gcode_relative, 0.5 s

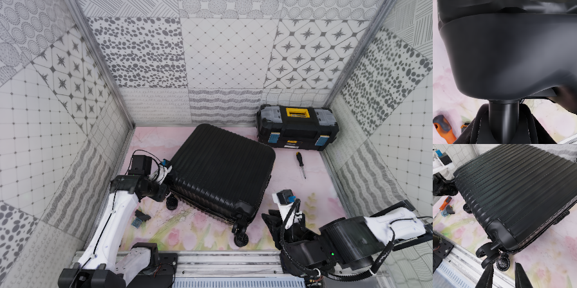R 86 -105 302, 67 45 -59, 45 -88 -16, 22. L 239 269 160, 37 -18 -91, -45 -89 0, 45. Camera -106 62 887, 62 -1 -78, -1 -100 1

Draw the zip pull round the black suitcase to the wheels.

T1 G91 G1 X0.0 Y0.0 Z0.0 A0.0 B0.0 C0.0 S20.6
T2 G91 G1 X0.3 Y-0.4 Z0.7 A-0.3 B-0.3 C-0.5 S0.0
